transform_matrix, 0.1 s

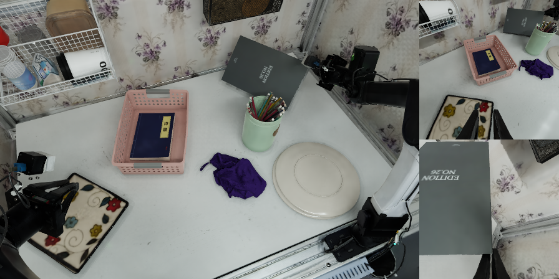R 509 -422 148, 93 12 -36, 36 -57 74, 2. L 267 337 271, 66 -56 -50, -64 -77 2, 15. Camera -50 161 779, 53 -20 -83, -36 -93 0
right matrix: 0.121 0.357 0.926 0.509 0.810 -0.574 0.116 -0.422 0.573 0.737 -0.359 0.148; gripper: 0.002
left matrix: 0.396 -0.641 0.658 0.267 -0.312 -0.768 -0.560 0.337 0.864 0.016 -0.503 0.271; gripper: 0.015

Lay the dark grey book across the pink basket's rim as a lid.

right matrix: 0.067 0.186 0.980 0.493 0.955 -0.297 -0.009 -0.416 0.290 0.937 -0.197 0.174; gripper: 0.000
left matrix: 0.394 -0.641 0.659 0.267 -0.311 -0.767 -0.561 0.337 0.865 0.016 -0.501 0.271; gripper: 0.016
